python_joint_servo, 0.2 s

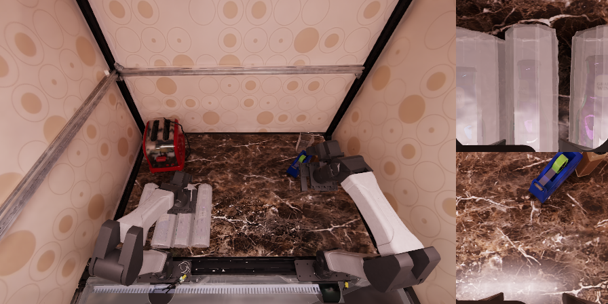R joints 10 73 77 -71 4 9, 238 -268 204, 41 -1 -91, -1 -100 0, 74. L joints -14 77 43 -39 -4 -13, 219 251 36, 29 -1 -96, 0 -100 1, 68. Camera -125 62 876, 64 -1 -77, -1 -100 0
right.servo_j([0.168, 1.275, 1.352, -1.236, 0.070, 0.164])
right.gripper.move(0.074)
left.servo_j([-0.239, 1.345, 0.743, -0.677, -0.063, -0.229])
left.gripper.move(0.068)

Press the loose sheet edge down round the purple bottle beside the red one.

left.servo_j([-0.240, 1.375, 0.693, -0.653, -0.068, -0.229])
left.gripper.move(0.069)
